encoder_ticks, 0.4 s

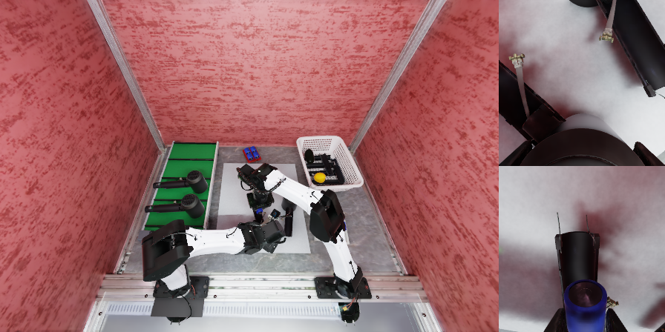R joints 47 126 113 -77 0 32, 293 9 90, 0 0 -100, 26 -97 0, 28. L joints -69 93 53 -21 -20 -28, 187 -22 67, 49 -30 -82, -58 -82 -4, 74. Camera -119 57 893, 63 0 -78, 0 -100 1
2579,3484,3333,1176,2045,2408,28,1268,3109,2649,1815,1820,1729,74

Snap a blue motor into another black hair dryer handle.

2583,3514,3309,1216,2035,2400,0,1270,3112,2641,1829,1838,1729,33
